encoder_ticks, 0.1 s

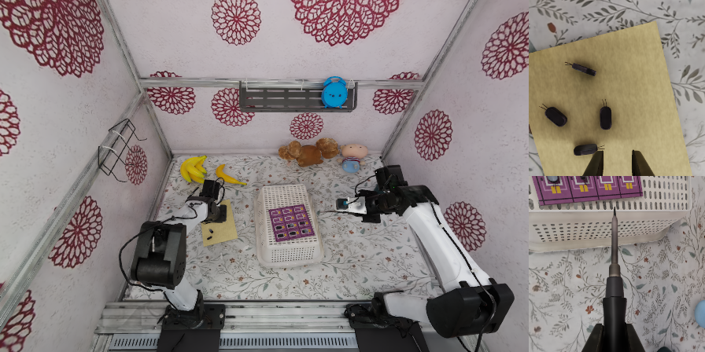R joints 5 75 73 -65 -18 -83, 285 -228 210, 37 33 -87, 93 -3 38, 15. L joints -7 95 55 -29 -2 -7, 355 270 48, 37 -1 -93, 0 -100 1, 22. Camera -126 81 886, 64 -1 -77, -1 -100 1
2099,2899,2875,1310,1842,1107,15,1972,3126,2674,1718,2022,1967,22

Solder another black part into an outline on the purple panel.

2099,2899,2875,1310,1842,1107,0,1975,3139,2664,1762,2004,1953,22
